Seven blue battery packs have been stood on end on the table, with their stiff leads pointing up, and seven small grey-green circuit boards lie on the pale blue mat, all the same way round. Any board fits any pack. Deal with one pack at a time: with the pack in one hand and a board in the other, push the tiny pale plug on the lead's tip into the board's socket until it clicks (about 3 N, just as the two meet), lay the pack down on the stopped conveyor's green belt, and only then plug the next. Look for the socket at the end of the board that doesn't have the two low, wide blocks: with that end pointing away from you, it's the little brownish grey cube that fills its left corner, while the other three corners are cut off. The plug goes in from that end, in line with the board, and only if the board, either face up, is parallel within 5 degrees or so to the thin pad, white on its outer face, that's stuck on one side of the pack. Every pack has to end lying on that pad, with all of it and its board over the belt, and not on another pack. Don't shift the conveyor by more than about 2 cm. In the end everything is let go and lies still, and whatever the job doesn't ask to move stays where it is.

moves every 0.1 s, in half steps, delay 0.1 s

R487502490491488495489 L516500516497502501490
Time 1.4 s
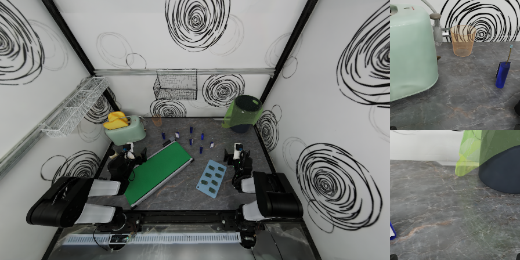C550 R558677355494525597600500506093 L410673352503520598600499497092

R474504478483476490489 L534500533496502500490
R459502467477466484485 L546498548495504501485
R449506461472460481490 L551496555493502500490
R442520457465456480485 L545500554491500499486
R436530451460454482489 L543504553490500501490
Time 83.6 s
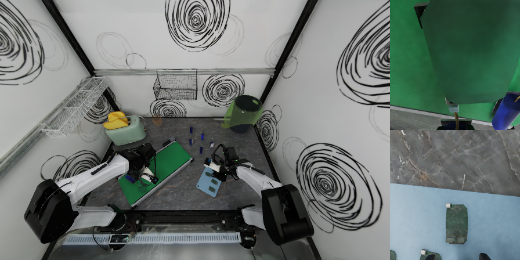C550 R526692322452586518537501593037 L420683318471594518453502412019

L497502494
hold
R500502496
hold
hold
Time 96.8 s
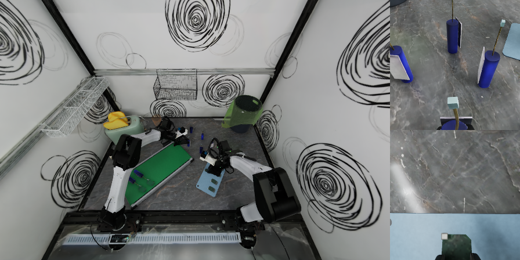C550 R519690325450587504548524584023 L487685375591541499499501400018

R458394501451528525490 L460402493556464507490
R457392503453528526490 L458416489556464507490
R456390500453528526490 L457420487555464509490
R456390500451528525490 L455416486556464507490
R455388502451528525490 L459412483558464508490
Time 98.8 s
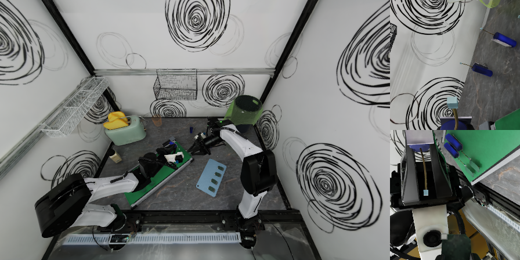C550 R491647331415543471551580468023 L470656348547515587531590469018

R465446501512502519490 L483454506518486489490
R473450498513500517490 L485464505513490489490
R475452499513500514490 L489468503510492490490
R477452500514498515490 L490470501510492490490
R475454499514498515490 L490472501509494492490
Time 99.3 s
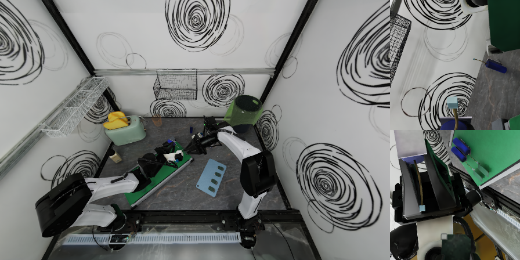C550 R487647332413541473549580465023 L468653349542510590533591475018

R479456500513496514490 L493476500508496491490
R483456497513496514490 L496482500506496494490
R488454497513496514490 L496486500503498495490
R489454496514496512490 L498488499
R489456496512496511490 L501490498
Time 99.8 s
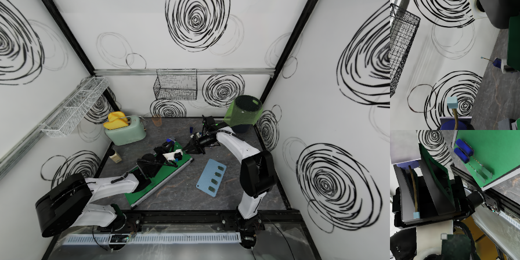C550 R485647333412540474548581466023 L467651349539506592535591478018

R490456497512496511490 L501490498
R492458498512498511490 L501490498
R494462499511498509490 L501494498
R497470498509498508490
R497482498504498505490 L502504501
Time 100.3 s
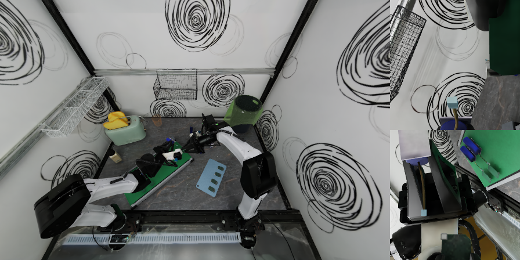C550 R484643333411538474545584470023 L467649349540504592537591480018

R498496499 L502506501
L502506501
R500504500 L502506501
R502504501 L502506501
R500504500 L502506501
R500504500 L502506501
R500504500 L502506501
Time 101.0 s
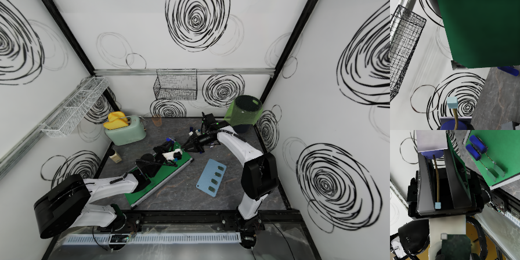C550 R483641332411537474544585471023 L467649349540504592538590480018

R502504501
R502504501
R500504500
R499504502
R501504503
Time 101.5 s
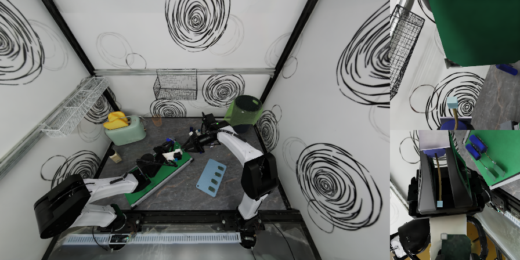C550 R483641332411537474544585471023 L467650349540505592537590479018

R499502502 L503500499
L506500497
L509500496500504500490
L510500494
L509500496
L510500494500504500490
R496506502 L506498497
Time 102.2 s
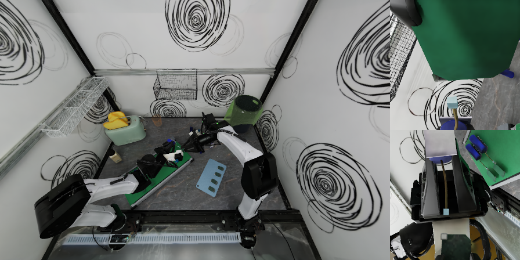C550 R483641332411537474544585471023 L469650348542505591537591478019

R495512504
R493514508503500499490 L503496499
R493516512 L505492499503502499490
R491522520506504494490 L516480493507508495490
R489528526507506488490 L527466485509514492490
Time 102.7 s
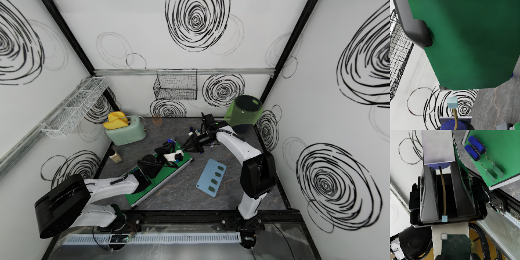C550 R483643333411537474544585471023 L469650348541506591536590478019

R489540540513508482490 L542442476516524484490
R486554552519508479490 L557422466524532479490
R487564562520510477490 L571404453528542475490
R488576569524512475490 L585386440533550471490
R492572567524512475490 L586384439533552471490
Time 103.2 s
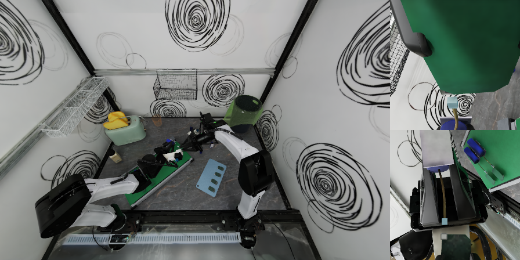C550 R481643335411538473545584470023 L467651349538506592537590479019

R495570562525512477490 L589384438533552471490
R497566558525512477490 L586382439535552472490
R498566556525512477490 L589382438535552472490
R498566556525512477490 L589384438535552472490
R498566556525512477490 L589382438535552472490
R498566556525512477490 L589382438535552472490
R498566556525512477490 L589382438535552472490
R498566556525512477490 L589382438535552472490
R498566556525512477490 L589382438535552472490
R498566556525512477490 L589382438535552472490
R498566556525512477490 L587382437535552472490
R498566556525512477490 L589382438535552472490
R500500500500500500490 L500500500500500500490
hold
L504496498
R501504503 L506496497
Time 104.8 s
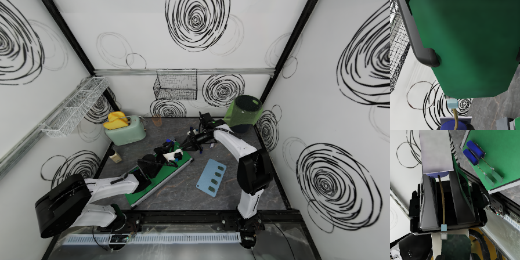C550 R481644335412539473546584470023 L467651349538507592538590478019

R501504503 L506496497
R501504503 L506496497
R501504503 L506496497
R501504503 L506496497
R501504503 L505494499
R501504503501500498515 L504494498
R501504503501500498515 L504494498
R501504503501500498514 L504494498
L497494501
L493494505
R501496498 L493494505
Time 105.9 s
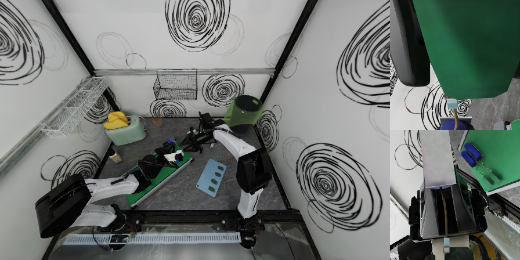C550 R481645336412540473547583470037 L469651348540507591537590477019

R514496512 L483498497494498506490
R529494526 L475500488488500514490
R551504532505496499500 L465506477479502525490
R572518528511494497500 L455516474468502535490
R583532508520486493500 L450540471461502544490
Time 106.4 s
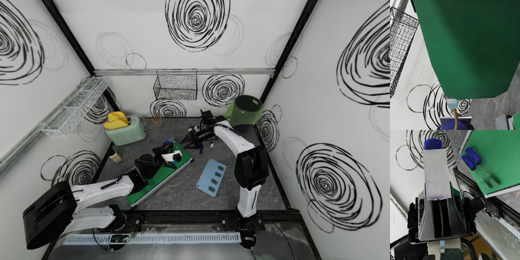C550 R482644340412540474547584473037 L467649346541510591534591475019

R585538493529478489500 L444566465452504551490
R584542482537472487500 L438588460447504555490
R584546479541470485500 L431596456445504556490
R584548474543470485500 L430594453447506555490
R585554473542470483500 L428588449448506553490
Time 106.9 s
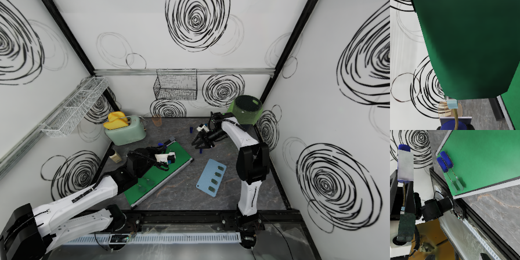C550 R498650343417550474553585496037 L457650341537536586513590457019

R585552468542470483500 L429584447449506552490
R587540469546470485500 L430580446449506552490
R586532471549470487500 L427576446450506550490
R584534474550470485500 L427576446450506550490
R583538476552470486500 L429578447450506550490
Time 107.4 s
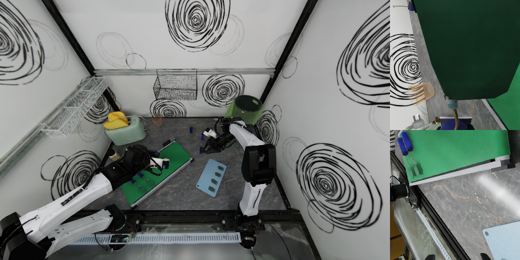C550 R513661339427564475558577526037 L446660335525564573488576437019

R582542478550470485500 L433580448448508551490
R583542481550470485500 L437576450448506551490
R581542484550470485500 L437568452450506550490
R578544485552470486500 L442562457452504551490
R578546485552470486500 L441558459452504551490
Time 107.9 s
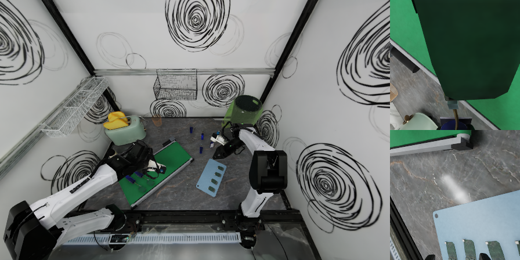C550 R529670336437577486556557559037 L437672330506586551466549420019

R572548486552470486500 L445554464451504553490
R566548490550470485500 L447550465451504553490
R555548492550470485500 L450542467453504554490
R547546495550470485500 L454536464453504554490
R534532497538478490500 L456524463462502543490
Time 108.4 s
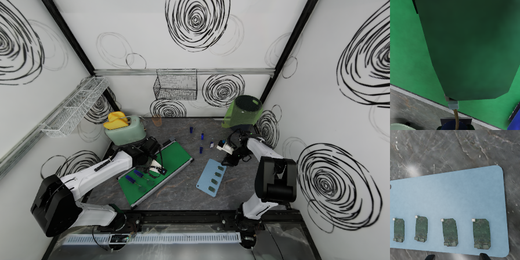C550 R542680333445583499547532582037 L433680330484594530455520413019

R525528501538480490500 L462518462473502531490
R520528502536482490500 L461514459480500523490
R515526497531484490500 L466512462483500518490
R513522501526488492500 L470512464484500516490
R511520502522492494500 L470512464482500515490
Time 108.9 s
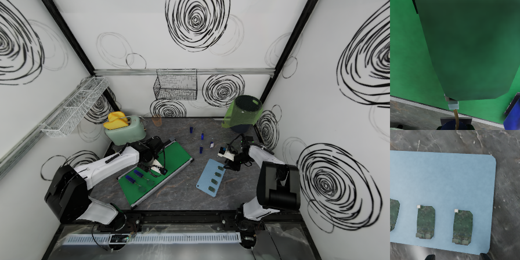C550 R546687333449586510536511593037 L431682330476594524453510412019

R508518498518494497500 L470512464482500515490
R507516495514498496500 L470512464482500515490
R505514496508500498500 L471512462482502515490
R505514496 L473512466485502514490
R504514493 L478512471486500513490
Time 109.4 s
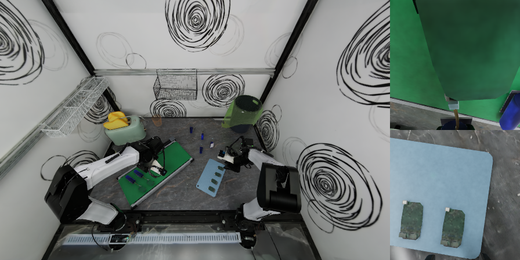C550 R546690334451586516532501595037 L430682328474594522453507412019

R503512488 L482510478491500508490
R504510486 L491506488494500506490
R502510485 L497502494
R502508485496504502500
R503508483495504501500
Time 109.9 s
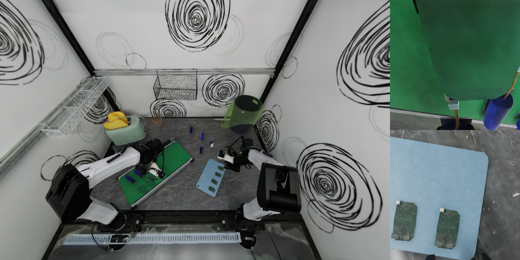C550 R547691335452586518531498595037 L427684325469593517452500412019

R501508482495504501500
R501506487496504502500
R501502491
R501496498
R499494502
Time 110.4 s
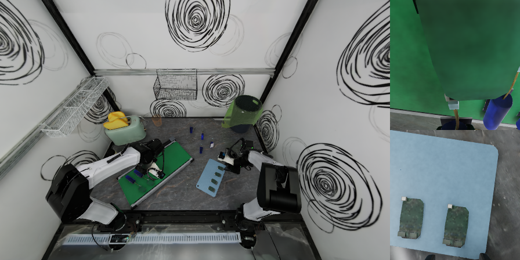C550 R547693332452586516532501595037 L427684325469593517452500412019

R499494502
R499496502
hold
hold
L498516503
L495532504
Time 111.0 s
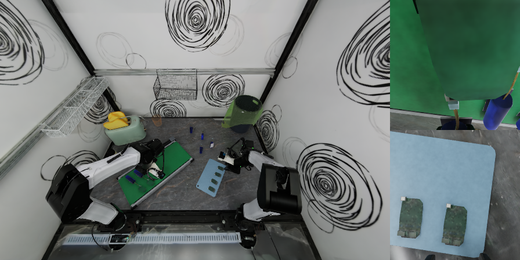C550 R547692333452586517533500594037 L427684325469593517452500412019

L494542506
L496542507
L501530510
L501522510
L501512510502500497514
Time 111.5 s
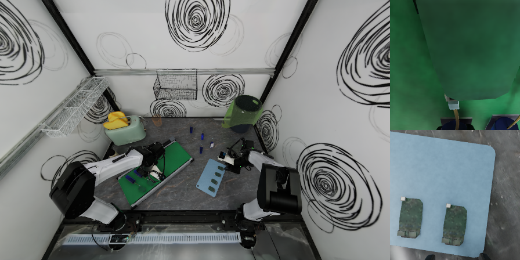C550 R547692333452586517533500594037 L427691324468593516452499412019

L499508506502500497512
L497504505501500498511
L496504502
L496502502
L496502502
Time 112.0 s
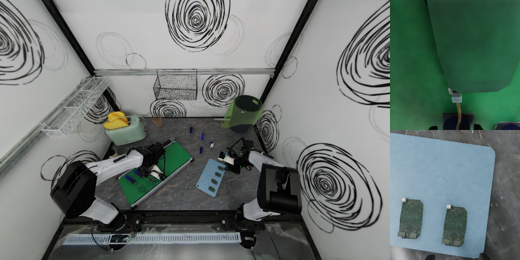C550 R547692333451586517533500594037 L427691325469593517452500412030

L496476502
L497450501
L510426503503492490500
L523410509510484478500
L539416509514474467500
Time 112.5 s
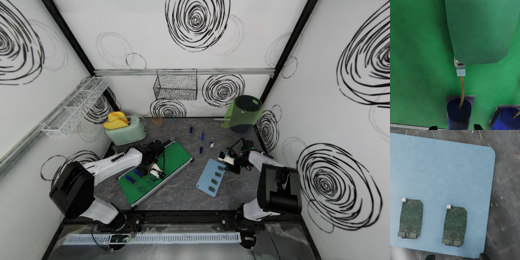C550 R547692333451586517533500594037 L428686326470594518453501412030

L553430508516466461500
L569452508515462458500
L581462512516460456500
L592470516518460453500
L599474525522460450500
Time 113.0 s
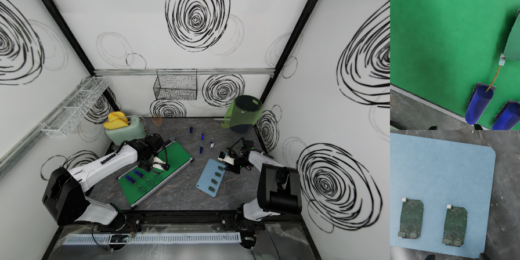C550 R547692333451586517533500594037 L435678329483596522470516406030

L602476531523458448505
L605478535524458447505
L605478538525458445500
L607482539525458445500
L606486536524458447500
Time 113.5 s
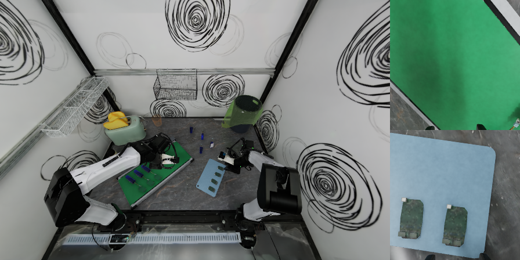C550 R547692333451586517533500594037 L450676332500595531497531405035

L605490535521458447500
L604490537521458447500
L603488538524458447500
L602484540524458447500
L601482542525456448500
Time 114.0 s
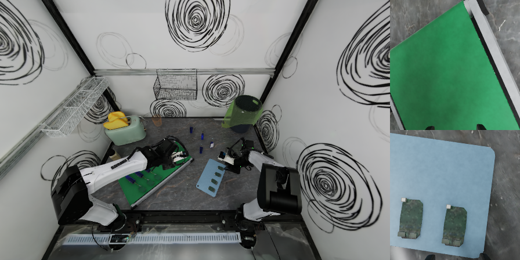C550 R547692333451586517533500594037 L468677336518588545530539413035

L600478543526456446500
L598478542526456446500
L597476544527456444500
L596474546527454444500
L595472548528454443500
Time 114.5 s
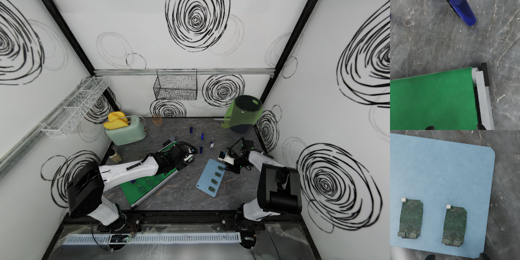C550 R547692333451586517533500594037 L484679341525576559557538427035

L594468549528454443500
L592460553530454439500
L588452555533456438500
L566450545527466449500
L556454544527466449500
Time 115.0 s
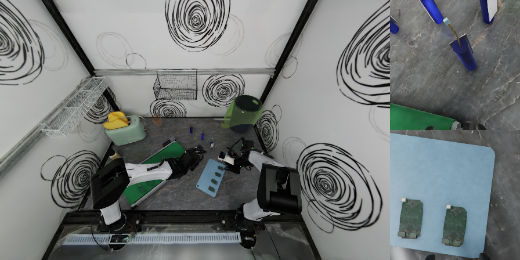C550 R547692333451586517533500594037 L497683346525563574580529447035

L549458542526468450500
L548462537523472456500
L542470531522472457500
L536468530522474457500
L532466528524476458500
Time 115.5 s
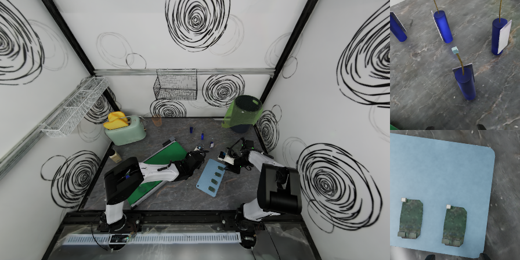C550 R547692333451586517533500594037 L502684351523551583591519464035

L527468525521478464500
L526468522519482467500
L526470522518484469500
L525472521516484468500
L524474518514488471500
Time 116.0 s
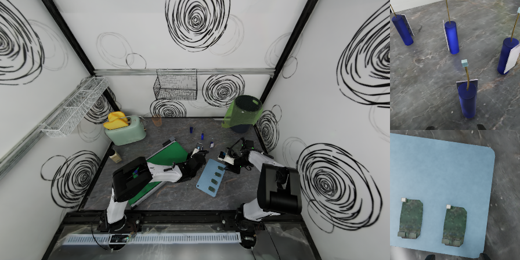C550 R547692333451586517533500594037 L504685355519543588596510475035

L523470513513490477500
L522466510511494481500
L521466508510496483500
L520470505509496484500
L520470505509496484500
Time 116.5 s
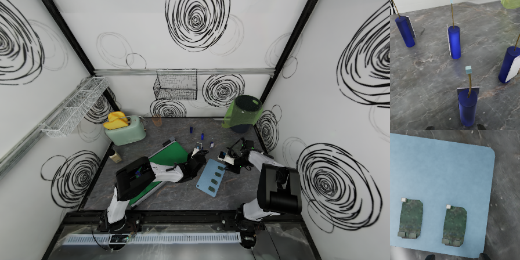C550 R547692333451586517533500594037 L504685356518540590597506478035

L517476503507498488500
L511486502504498493500
L503496502
hold
hold
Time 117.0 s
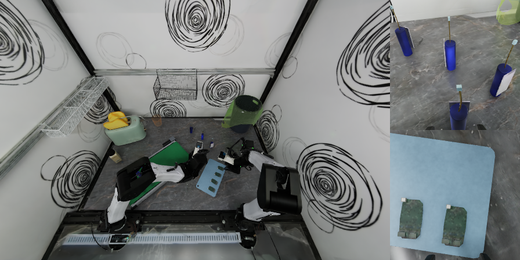C550 R547692333451586517533500594037 L507681357519535592598500480035

hold
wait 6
R483512506498506499500 L505518507
R469522510497510501500 L508530514
R467524509499510502500 L508532514
R470536504497512501500 L506528517
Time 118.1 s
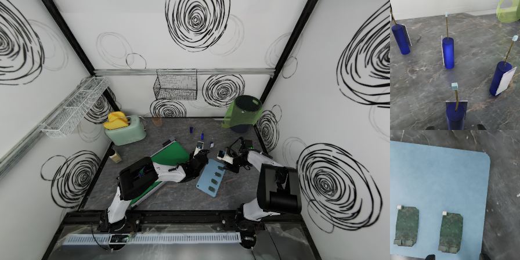C550 R546692334451585518535500594037 L507683358518536592598501480035

R480538502497514501500 L509514521501500498500
R482538503498514499500 L510504527
R488530505498512499500 L505502524
R495526504499510497500 L499504522
R502526501499508497500 L500506521
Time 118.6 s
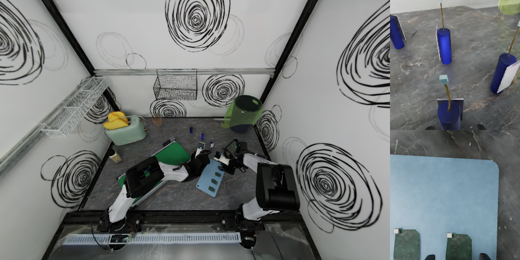C550 R541697334450585520541502591037 L509689360517537591598502481035

R503530495498508496500 L501506522
R504530493498506496500 L501504522503500499500
R507526492498504496500 L502502520
R508524493 L501502519
R508520493 L498498515
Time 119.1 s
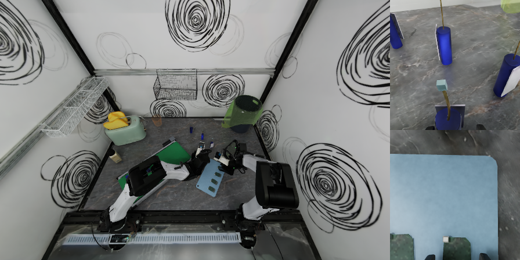C550 R541699335451584521544503590037 L510691362517536592598502481035

R507518492 L497498512
R507516492 L498496511
R507514492 L498496511
R505514491 L497496510
R504512493 L497496510
